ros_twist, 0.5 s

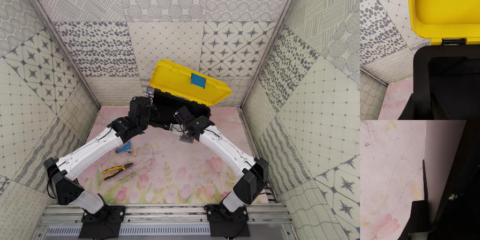R 329 -106 235, 53 7 -85, 84 -22 50, 17. L 418 94 370, 96 7 -27, -4 -92 -40, 19. Camera -120 -70 884, 63 -1 -77, -1 -100 0

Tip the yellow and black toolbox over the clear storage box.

right_twist: {linear: {x: 0.058, y: 0.003, z: -0.003}, angular: {x: 0.12, y: -0.04, z: -0.09}}
right_gripper: {position: 0.000}
left_twist: {linear: {x: 0.061, y: -0.019, z: 0.019}, angular: {x: 0.14, y: -0.08, z: -0.05}}
left_gripper: {position: 0.000}
